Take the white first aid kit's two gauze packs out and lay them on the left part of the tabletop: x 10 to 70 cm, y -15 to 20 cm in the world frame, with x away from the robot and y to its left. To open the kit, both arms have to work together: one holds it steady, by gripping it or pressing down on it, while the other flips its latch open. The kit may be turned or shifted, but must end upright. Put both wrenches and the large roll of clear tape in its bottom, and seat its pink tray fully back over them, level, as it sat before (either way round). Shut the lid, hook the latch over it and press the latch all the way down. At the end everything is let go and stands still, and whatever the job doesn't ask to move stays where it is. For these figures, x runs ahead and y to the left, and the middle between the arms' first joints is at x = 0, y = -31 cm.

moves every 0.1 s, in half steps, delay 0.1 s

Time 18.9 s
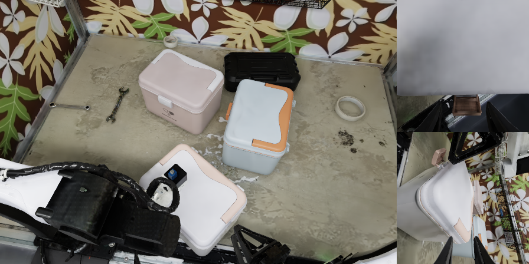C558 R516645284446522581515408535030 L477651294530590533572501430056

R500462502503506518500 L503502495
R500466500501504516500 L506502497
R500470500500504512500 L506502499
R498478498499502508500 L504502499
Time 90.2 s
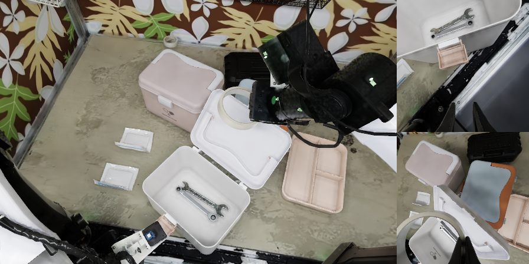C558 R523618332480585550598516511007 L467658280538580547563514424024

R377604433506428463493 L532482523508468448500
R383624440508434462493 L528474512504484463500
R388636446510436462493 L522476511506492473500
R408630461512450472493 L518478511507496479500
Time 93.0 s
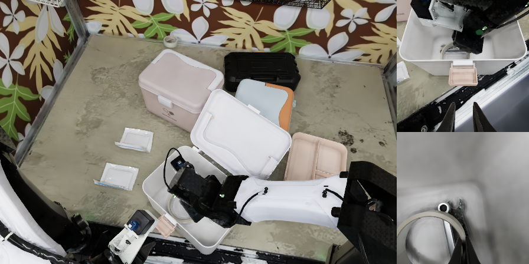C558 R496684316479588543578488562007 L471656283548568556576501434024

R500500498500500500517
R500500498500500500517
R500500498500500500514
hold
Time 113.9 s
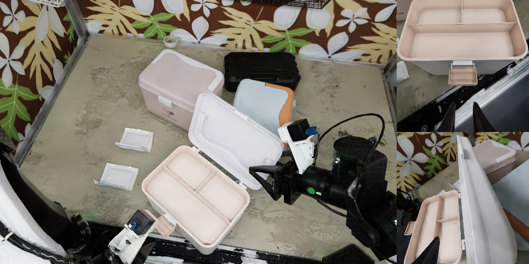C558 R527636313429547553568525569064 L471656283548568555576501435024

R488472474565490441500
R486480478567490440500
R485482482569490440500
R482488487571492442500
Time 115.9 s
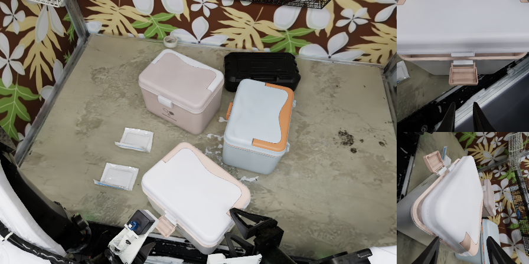C558 R515646287441537572511415552064 L471656283548568555576501435024

R536462498512504496500
R524448510498514490500
R515428518482518491500
R501436532456528491500
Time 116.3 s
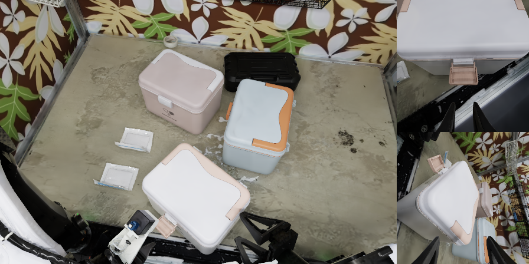C558 R517639285441539571510416554064 L471656283548568555576501435024

R497464543433534487500
R489496546416536486500
R482516536407532487500
R476528528400528494500
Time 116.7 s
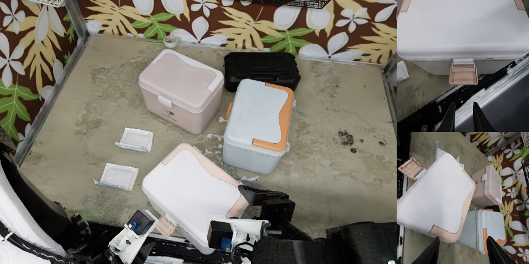C558 R515632296459565564523440576064 L471656283548568555576501435024

R474532525394528499500
R474538525392528508500
R471540521392528512500
R478548502415520512500
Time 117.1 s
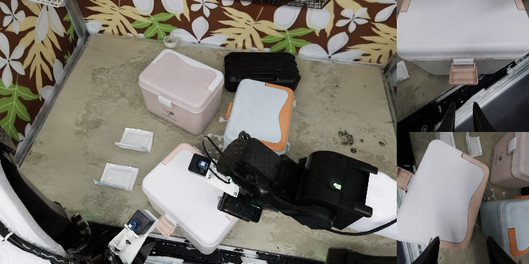C558 R511638307468589531541484590064 L471656283548568555576501435024

R482548487439510510500
R489540473464502506500
R494536479480500503500
R498536488488502500500
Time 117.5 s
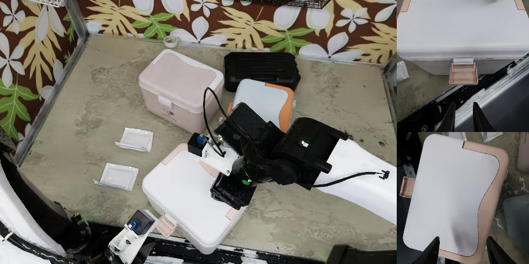C558 R509645305465593510545507589064 L471656283548568555576501435024

R500530498494502499500
R498524502
R499524504
R501524504
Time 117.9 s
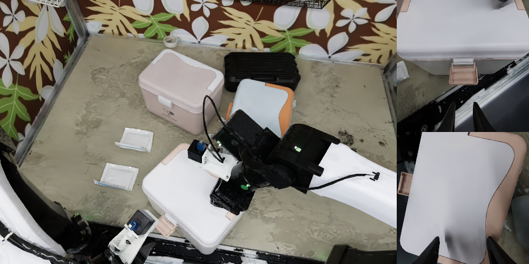C558 R509649304464593508545509589064 L471656283548568555576501435024

R501522504
R504520501
R508520501497504494500
R510520498495504493500
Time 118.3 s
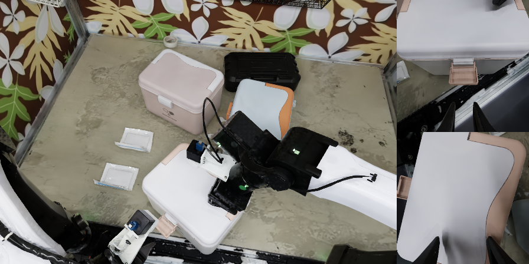C558 R508649305462592510544509589064 L471656283548568555576501435024

R512520496494504491500
R513520496494504491500
R513520496494504491500
R513520496494504491500
R513518496494502491500
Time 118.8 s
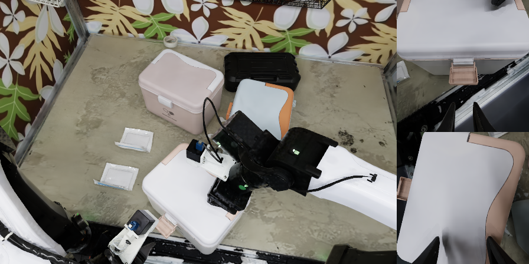C558 R507649305461592510545509589064 L471656283548568555576501435024

R513518496494502491500
R513518496494502491500
R513518496494502491500
R512518496494502491500
R512518496496502490500
R512518496496502490500 L500518502500502500493
R512518496497502492500 L503534504500502502493
R512518496495502493500 L508548509500502502495
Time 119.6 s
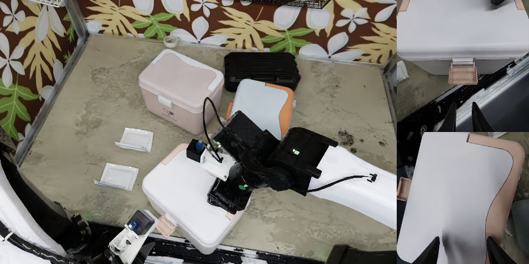C558 R507649305461592510545509589064 L471657283548568555575501434018

R511518494494502491500 L514554512
R512518496494502491500 L519542515
R513518496494502491500 L523530514
R512518496496502490500 L524508512
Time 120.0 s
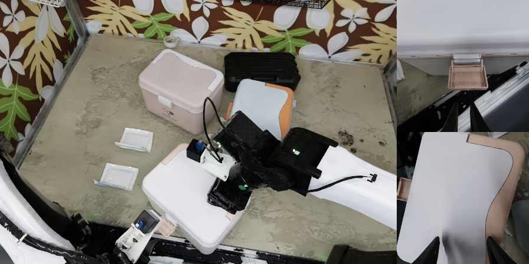C558 R507649305461592510545509589064 L473664286546569556576502435017

R512518496496502490500 L522494511
R512518496496502490500 L516478510
R512518496494502491500 L513468508
R511518494494500491500 L513462508
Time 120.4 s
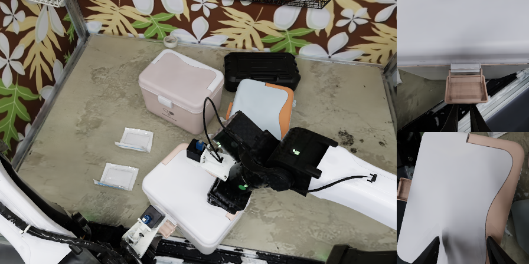C558 R507649305461592510545509589064 L475663287547569555575501434017

R511518494494500491500 L514460512
R512518496494502491500 L513466518
R512518496496502490500 L513472520
R512518496496502490500 L515480520
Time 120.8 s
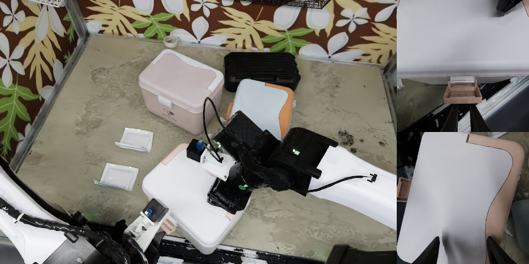C558 R507649305461592510545509589064 L477658289547569554575500434017

R512518496496502490500 L517486519
R512518496495500493500 L521492517
R511518494495500493500 L522494513
R511518494494500491500 L519498507
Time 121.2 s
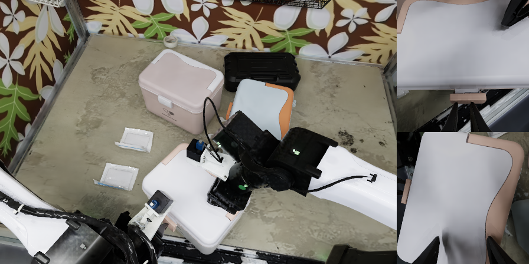C558 R507649305461592510545509589064 L479656293546569556576503435017

R513518496496500490500 L516502501497504496500
R513518496496500490500 L512508500
R512518496496500490500 L510514500
R512518496496500490500 L506520499
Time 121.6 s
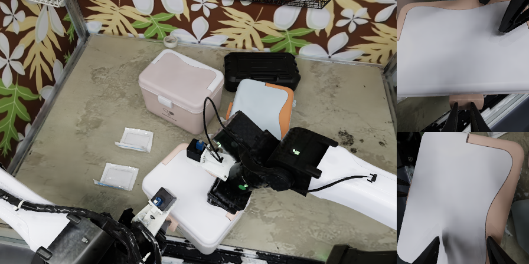C558 R507649305461592510545509589064 L479656293547569555574503433017

R512518496496500490500 L506526499
R512518496496500490500 L506532499
R511518494494500491500 L504536499
R511518494494500491500 L506532501
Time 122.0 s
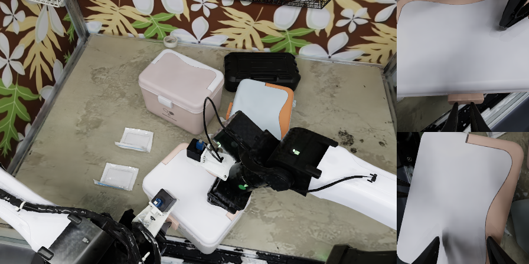C558 R507649306462592511546509589064 L479659293547569555574503433017

R511518494495500493500 L509524503
R509516494495500493500 L509514503
R511516494495500493500 L508510501
R511518492494500491500 L506508501
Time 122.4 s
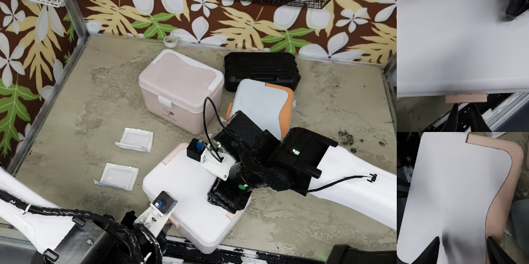C558 R507649306462592511546509588064 L480661293547569554574502433017

R511518492494500491500 L506508501
R511518494494500491500 L506508501
R511516494495500493500 L506506501
R509516494495500493500 L505502503
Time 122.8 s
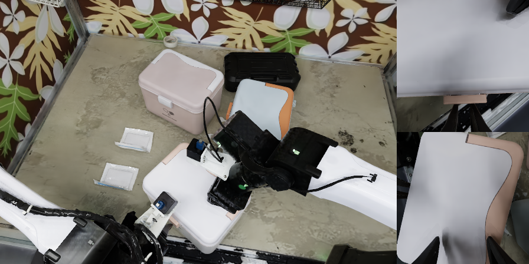C558 R507649306462592511546509588064 L480662293547570554574502433017

R509516494495500493500 L503500504
R511518492494500491500 L503498504
R511518492494500491500 L502498502
R511516492494500491500 L502496502
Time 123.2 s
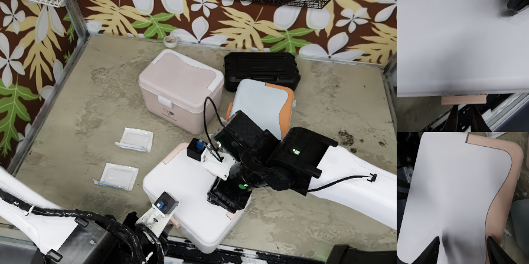C558 R507649306461592511546509588064 L480663293547570554574502433017

R509516492495500493500 L502496502
R509516492495500493500 L502496502
R509516492495500493500 L502496502
R509516492495500493500 L502496502
R509516492495500493500 L502496502
R511516492494500491500
R511500492494500491506 L490490489502500498540
R511484492494500491506 L478484477502500498540
R516466487495500493500 L463454462498500502535
R521448482497500494500 L451430449493498507515
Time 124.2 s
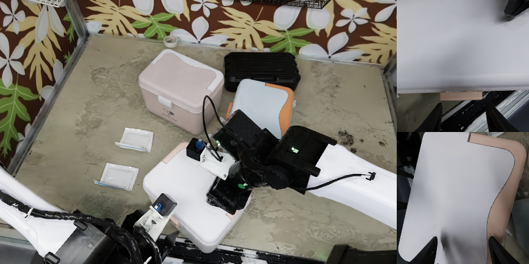C558 R508649305464593509546510588069 L479660290550568554573501432062

R544428462 L446424456489494510508
R559410450 L439436472492492515500
R576394435509498507500 L442472495497492519500
R585384425510498509500 L450494504499492520500
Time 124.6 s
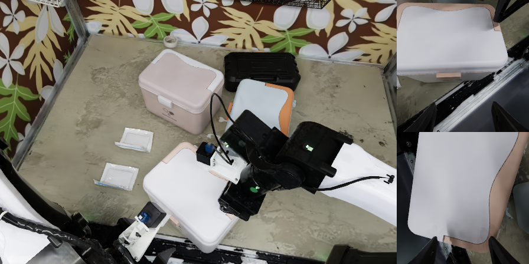C558 R517643298469595506548511587069 L477647282552568551573495432070

R572402433508496509500 L459508507499494518500
R558424446507498505500 L466510502497498517500
R535452468505498503500 L471508497494500515500
R515466483505496503500 L473508496494500515500
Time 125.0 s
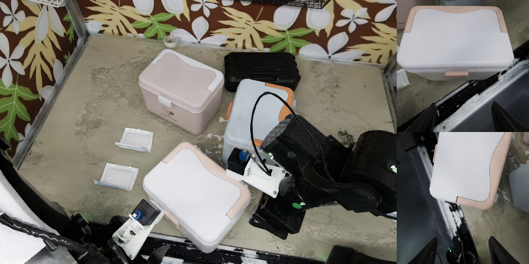C558 R527633289468595506548511587069 L475647284549569554575498434070

R503470495507498507500 L477508496494500513500
R498468500510498511500 L483504497495500509500
R494466501510496511500 L489502498
R492466503510496512500 L496500499
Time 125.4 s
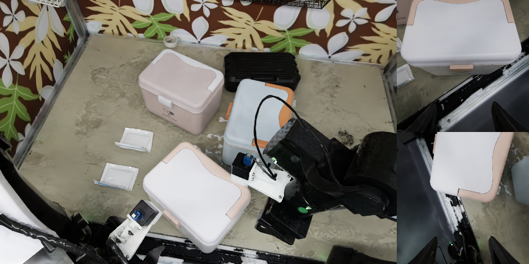C558 R529633288470595505549511587069 L472648283545572553575502434070

R494468501510496511500
R496478501508496509500
R496490501505498503500
R496498503
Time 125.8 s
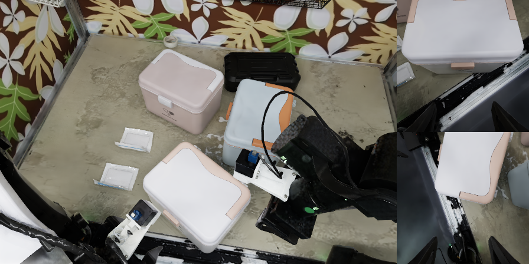C558 R528629288465593508547510587069 L472649283545573552575502434070

R496500503
R496500503
R496502503
hold
hold
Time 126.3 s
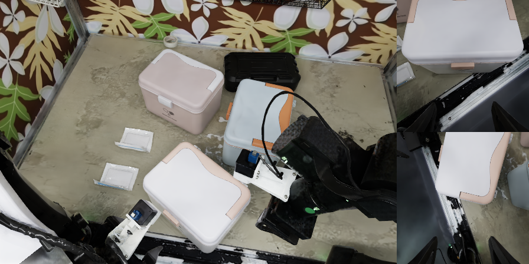C558 R528629288466594508547510588069 L472648283545573552575501434070

hold
hold
hold
hold
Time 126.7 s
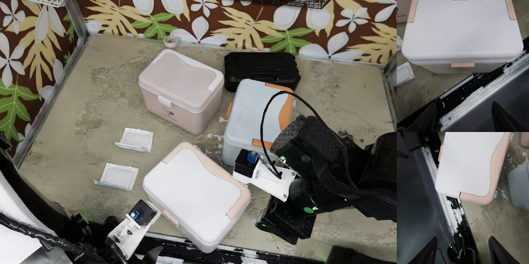C558 R528629288466594508547510588069 L472648283545573552575501434070

hold
hold
hold
hold
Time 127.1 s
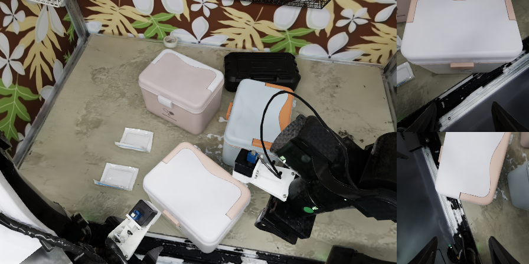C558 R528629288465593508547510588069 L472649283545573552575501434070

hold
hold
hold
hold
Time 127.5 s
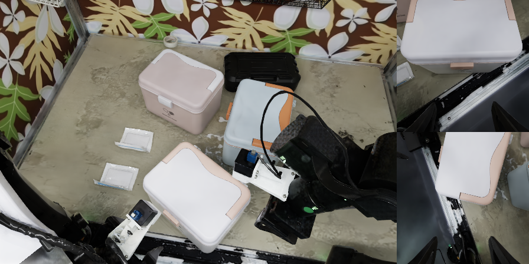C558 R528629288465593508547510588069 L472649283545573552575501434070

done
